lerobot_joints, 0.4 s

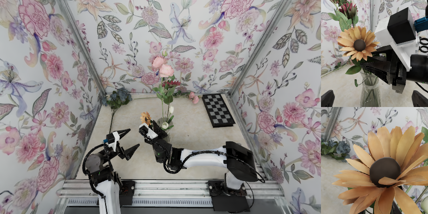R joints 76 102 63 37 59 -31, 253 107 280, 96 28 0, 24 -81 54, 28. L joints 23 16 10 33 77 -26, 171 199 285, 57 -82 10, -82 -57 1, 95. Camera -128 62 882, 64 0 -77, 0 -100 0
{"right_j1.pos": 76.2, "right_j2.pos": 102.1, "right_j3.pos": 63.2, "right_j4.pos": 37.0, "right_j5.pos": 59.1, "right_j6.pos": -31.1, "right_grip.pos": 29, "left_j1.pos": 22.9, "left_j2.pos": 16.3, "left_j3.pos": 9.5, "left_j4.pos": 32.6, "left_j5.pos": 76.6, "left_j6.pos": -25.9, "left_grip.pos": 100}

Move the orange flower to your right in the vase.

{"right_j1.pos": 74.3, "right_j2.pos": 103.4, "right_j3.pos": 64.3, "right_j4.pos": 38.0, "right_j5.pos": 56.3, "right_j6.pos": -30.7, "right_grip.pos": 28, "left_j1.pos": 22.9, "left_j2.pos": 16.3, "left_j3.pos": 9.5, "left_j4.pos": 32.6, "left_j5.pos": 76.6, "left_j6.pos": -25.9, "left_grip.pos": 100}
